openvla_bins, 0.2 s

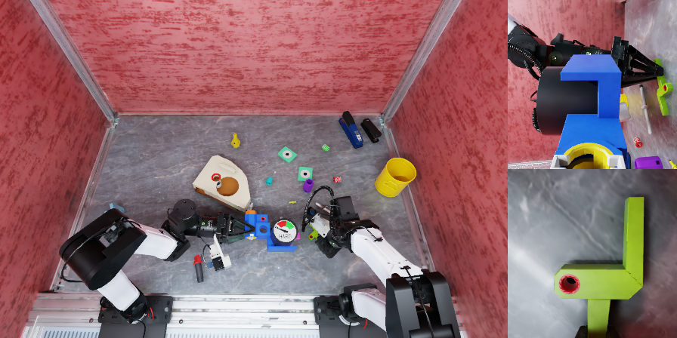R 222 234 919, -16 34 93, 74 -57 34, 9. L -11 174 802, 100 10 1, -5 48 88, 36. Camera 924, -1 -52 -85

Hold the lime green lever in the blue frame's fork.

128 126 124 128 128 128 0 132 137 128 128 131 133 0
